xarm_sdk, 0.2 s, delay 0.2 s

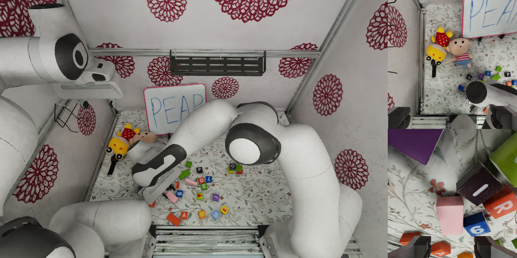R 189 169 48, -38 -47 -80, 76 -65 3, 41. L 331 374 466, 0 0 -100, 1 -100 0, 78. Camera -125 62 888, 64 -1 -77, 0 -100 0
right.set_servo_cartesian([189.0, 168.6, 48.4, 178.2, 36.9, 48.0])
right.set_gripper_position(447)
left.set_servo_cartesian([330.5, 373.7, 466.2, 179.9, 0.2, 0.8])
left.set_gripper_position(848)

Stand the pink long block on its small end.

right.set_servo_cartesian([189.8, 171.3, 40.2, 179.8, 38.3, 51.1])
right.set_gripper_position(444)
left.set_servo_cartesian([330.4, 373.7, 466.1, 180.0, 0.2, 0.8])
left.set_gripper_position(850)
